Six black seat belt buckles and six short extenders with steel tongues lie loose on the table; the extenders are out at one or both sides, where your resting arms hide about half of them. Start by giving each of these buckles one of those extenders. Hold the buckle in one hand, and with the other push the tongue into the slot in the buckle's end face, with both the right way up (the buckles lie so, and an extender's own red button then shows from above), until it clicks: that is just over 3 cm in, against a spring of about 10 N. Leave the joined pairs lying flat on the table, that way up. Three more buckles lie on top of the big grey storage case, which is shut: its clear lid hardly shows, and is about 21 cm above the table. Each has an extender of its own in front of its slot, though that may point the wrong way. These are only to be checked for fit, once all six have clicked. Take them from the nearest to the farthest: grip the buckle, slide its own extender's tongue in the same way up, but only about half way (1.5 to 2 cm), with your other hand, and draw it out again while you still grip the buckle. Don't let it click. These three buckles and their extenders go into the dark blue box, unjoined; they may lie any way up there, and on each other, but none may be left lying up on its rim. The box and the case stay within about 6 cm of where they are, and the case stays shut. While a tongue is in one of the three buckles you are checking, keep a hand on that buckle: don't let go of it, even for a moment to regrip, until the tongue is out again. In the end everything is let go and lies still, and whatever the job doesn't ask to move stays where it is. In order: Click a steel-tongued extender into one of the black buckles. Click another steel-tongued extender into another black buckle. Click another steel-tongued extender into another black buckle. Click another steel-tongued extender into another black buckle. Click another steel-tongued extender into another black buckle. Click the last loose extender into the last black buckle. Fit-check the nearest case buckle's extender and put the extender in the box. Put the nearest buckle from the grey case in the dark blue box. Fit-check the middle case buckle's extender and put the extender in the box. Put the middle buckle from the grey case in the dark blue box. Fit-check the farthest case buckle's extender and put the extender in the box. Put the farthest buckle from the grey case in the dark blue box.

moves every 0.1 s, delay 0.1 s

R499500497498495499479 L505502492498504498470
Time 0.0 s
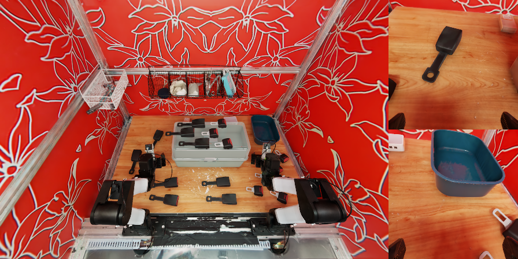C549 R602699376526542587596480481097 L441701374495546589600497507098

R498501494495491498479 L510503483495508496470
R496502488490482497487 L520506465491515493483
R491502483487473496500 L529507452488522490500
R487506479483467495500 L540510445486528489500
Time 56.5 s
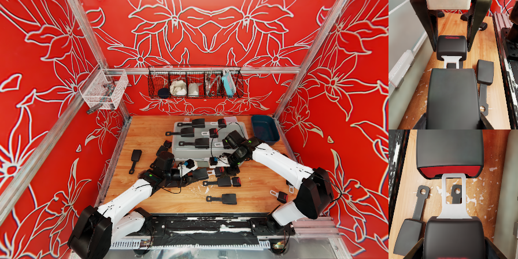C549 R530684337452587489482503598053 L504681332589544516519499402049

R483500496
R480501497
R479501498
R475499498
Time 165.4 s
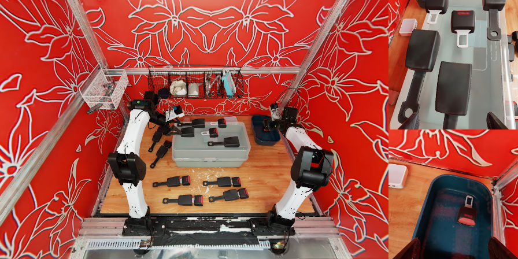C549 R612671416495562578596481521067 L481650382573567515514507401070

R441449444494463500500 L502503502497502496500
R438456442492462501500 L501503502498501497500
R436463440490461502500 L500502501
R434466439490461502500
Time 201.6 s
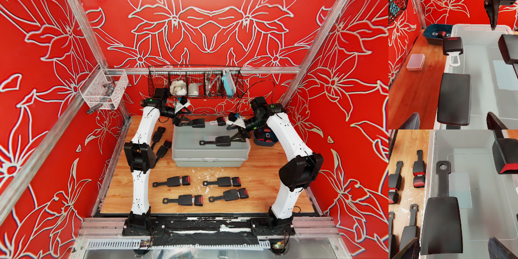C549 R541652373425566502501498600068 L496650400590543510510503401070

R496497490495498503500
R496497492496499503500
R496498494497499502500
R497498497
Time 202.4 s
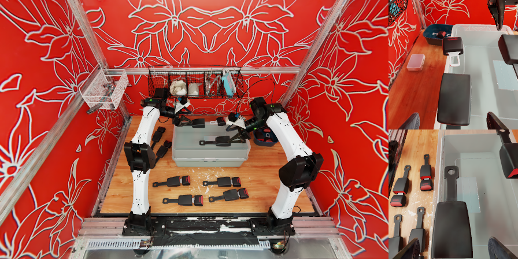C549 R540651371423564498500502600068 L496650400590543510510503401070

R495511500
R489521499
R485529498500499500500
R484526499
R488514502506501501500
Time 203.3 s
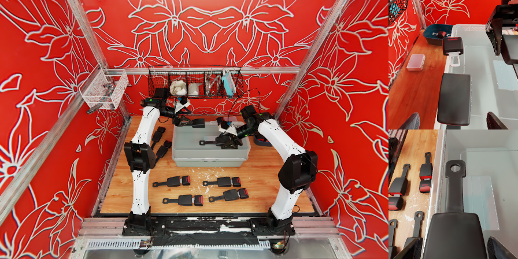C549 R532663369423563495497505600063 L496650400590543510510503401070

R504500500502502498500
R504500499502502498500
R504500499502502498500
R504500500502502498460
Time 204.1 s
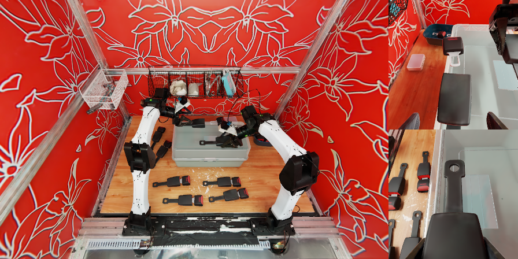C549 R533663370423564497498503600050 L496650400590543511510503401070

hold
hold
R500487502502500500490
R500475504504500501490
R500460503504500501490
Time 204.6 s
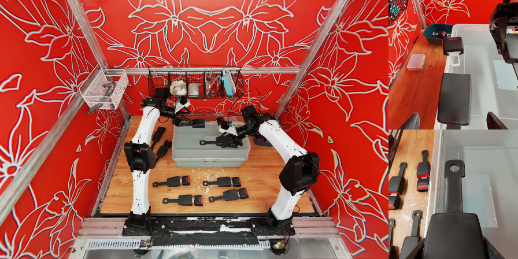C549 R534662369425566498499503600050 L496650400590543511510503401070

R497449502503499503490
R502449502501501505490
R507459503497503506490
R525476504495511510490
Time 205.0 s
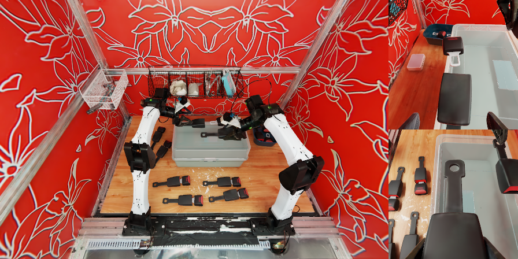C549 R534646370425565504500494600050 L496650400590543511510503401070

R540483508495518514490
R552486515497525519490
R554476522504527523490
R552470528509527525490
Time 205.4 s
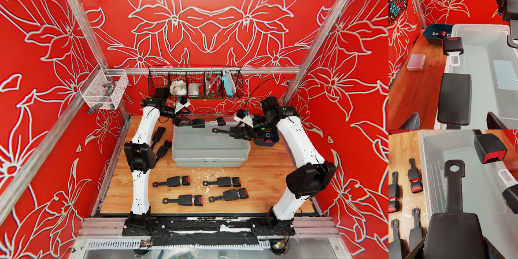C549 R551647373424563517524504597050 L496650400590543511510503401070

R551471533511527524490
R549477537511526522490
R549482538511526519490
R548487539510525515490
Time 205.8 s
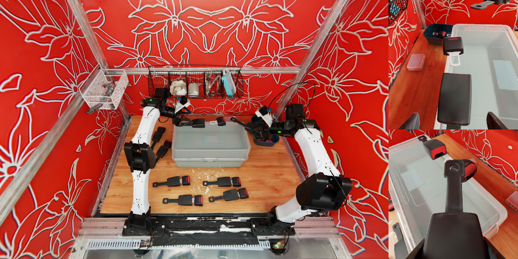C549 R574647382428550549560509579050 L496650400590543511510503401070

R548489540510525512490
R548503545507525508490
R551516548504527504490
R551525549502527500490
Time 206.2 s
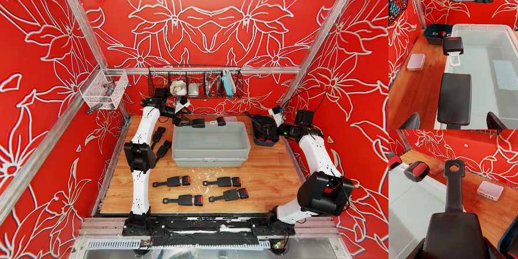C549 R589653391441545567579516559050 L496650400590543511510503401070

R552532551501528498490
R552537550500528495490
R551537549500528492490
R552530551501528490490
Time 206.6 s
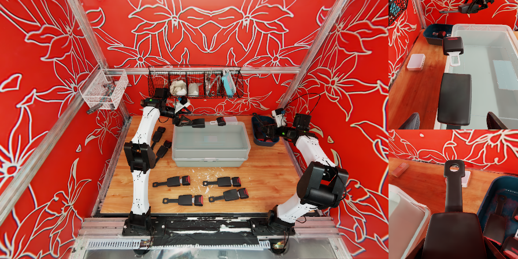C549 R603669402463555575593518533050 L496650400590543511510503401070

R553525554502528488490
R554525555502528488490
R552523557503527487490
R543524549504523488490
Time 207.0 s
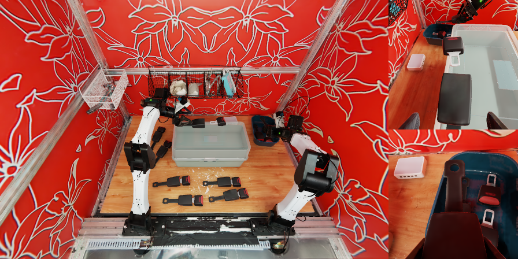C549 R617686412490567574599510505050 L496650400590543511510503401070

R535526541504519490490
R523519529505513493490
R515510523507507495490
R509495522510503496490
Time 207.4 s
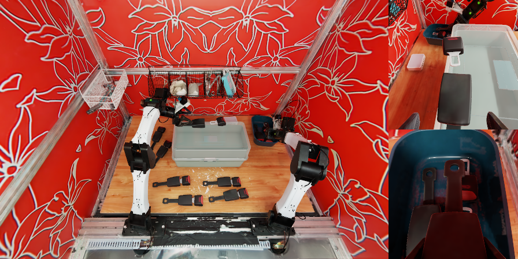C549 R625700416505573568599503489050 L496650400590543511510503401070

R506487522512501496490
R504488521511500497490
R502491519510500498490
R501492517509500498490
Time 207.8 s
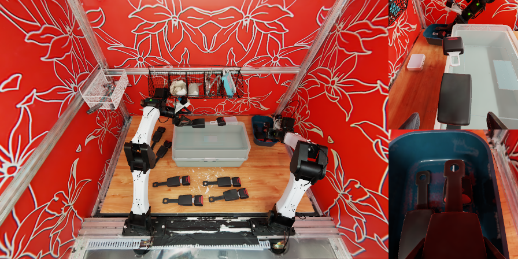C549 R626699417508571570599502487050 L496650400590543511510503401070

R501493517508499498490
R501502515507499498490
R501510512506499499490
R501515509505500499490
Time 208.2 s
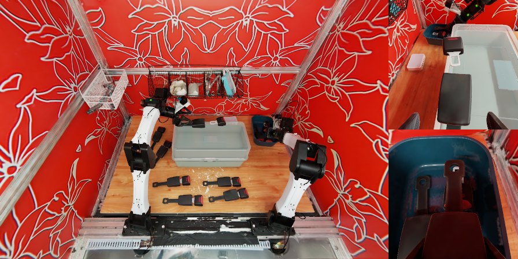C549 R626700419508569572599501488050 L496650400590543511510503401070

R501518507505500499490
R501512507505500499490
R501504508505499499490
R502502506504500499490
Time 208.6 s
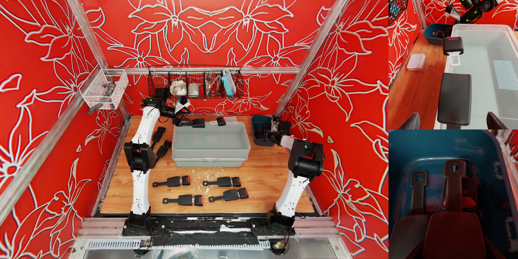C549 R626706420508567574599501488050 L496650400590543511510503401070

R502502504
R501502503
R501502502
R501502502
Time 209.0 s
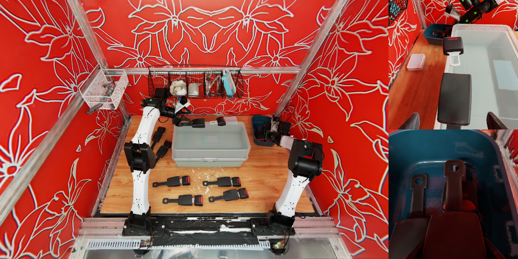C549 R626706421509566575599501488050 L496650400590543511510503401070

R501502502
R501502501
R501502500
R501503500
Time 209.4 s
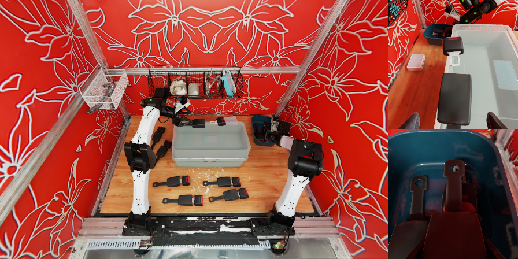C549 R626706421509565576599501488050 L496650400590543511510503401070

R501503499
R501503499
R500503498
R500503498
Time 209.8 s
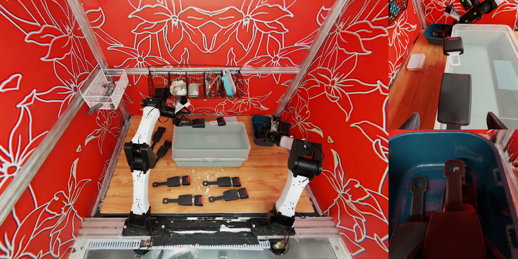C549 R626706421509564576599500488050 L496650400590543511510503401070

R500502498499500501514
R500503498499500501512
R500503498499500501511
R499505497
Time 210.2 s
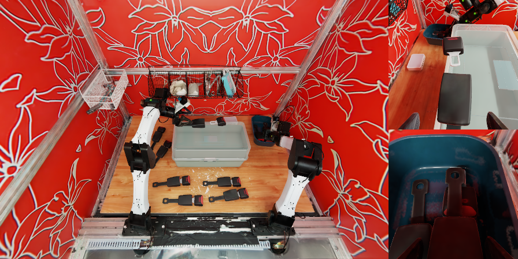C549 R626705422509563577599501488061 L496650400590543511510503401070

R499505497
R499505497
R499498493
R498492490
R495479483498498501500
R493466477498497501500
R482450478500489500515
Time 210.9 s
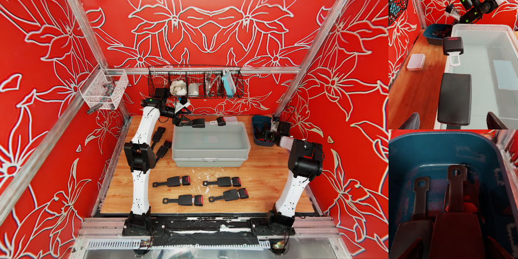C549 R624705418507566575599502489061 L496650400590543511510503401070

R473435486505482500515
R461427493508473499509
R452426496509467500500
R447424499510463500500
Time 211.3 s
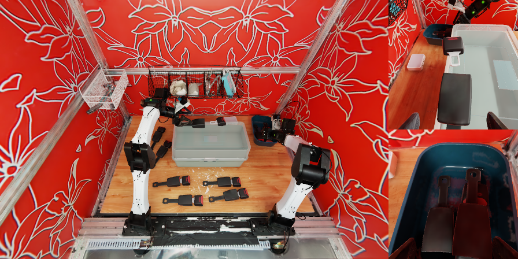C549 R617690415492565576600504507075 L496650400590543511510503401070

R443423498511461500500
R439423495511459500500
R436424491511458500500
R435428488511459500500
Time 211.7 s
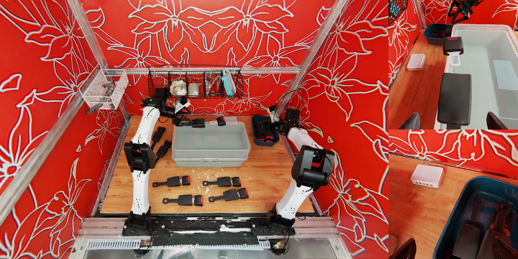C549 R602672417465558573591503541075 L496650400590543511510503401070

R434437485510459501500
R432451483507459501500
R432464482505460502500
R431475478504461502500
